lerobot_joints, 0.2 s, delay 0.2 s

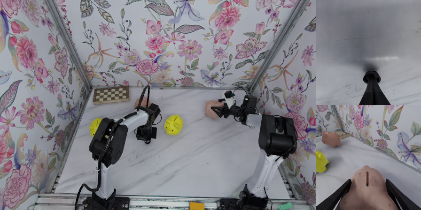R joints -11 120 69 18 -52 -26, 516 -267 98, 67 67 -33, 71 -71 0, 75. L joints -28 114 79 -57 0 -25, 317 138 26, -1 1 -100, -6 -100 -1, 1. Camera -136 62 884, 64 2 -77, 1 -100 -1
{"right_j1.pos": -11.1, "right_j2.pos": 119.7, "right_j3.pos": 68.7, "right_j4.pos": 18.0, "right_j5.pos": -51.9, "right_j6.pos": -26.4, "right_grip.pos": 80, "left_j1.pos": -28.5, "left_j2.pos": 114.0, "left_j3.pos": 79.4, "left_j4.pos": -56.8, "left_j5.pos": 0.0, "left_j6.pos": -24.7, "left_grip.pos": 1}

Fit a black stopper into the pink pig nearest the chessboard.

{"right_j1.pos": -11.0, "right_j2.pos": 119.5, "right_j3.pos": 68.4, "right_j4.pos": 17.0, "right_j5.pos": -51.1, "right_j6.pos": -26.4, "right_grip.pos": 37, "left_j1.pos": -28.5, "left_j2.pos": 111.4, "left_j3.pos": 82.5, "left_j4.pos": -62.6, "left_j5.pos": -0.1, "left_j6.pos": -24.8, "left_grip.pos": 0}
